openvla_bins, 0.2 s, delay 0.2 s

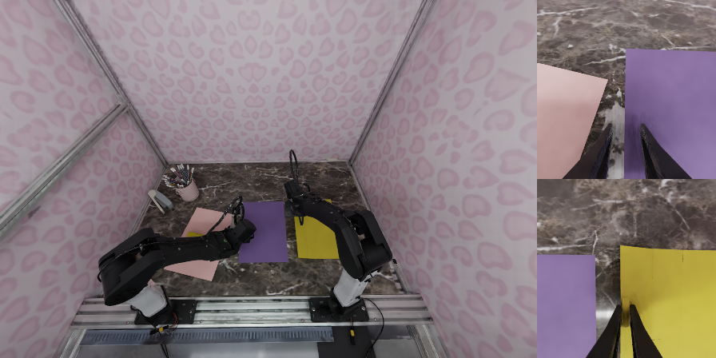R 128 149 859, 5 26 96, 100 -5 -4, 8. L -126 223 816, 2 -8 100, 100 -4 -2, 34. Camera 802, 0 -64 -77

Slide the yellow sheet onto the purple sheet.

128 126 126 128 128 128 4 126 118 115 125 127 126 101
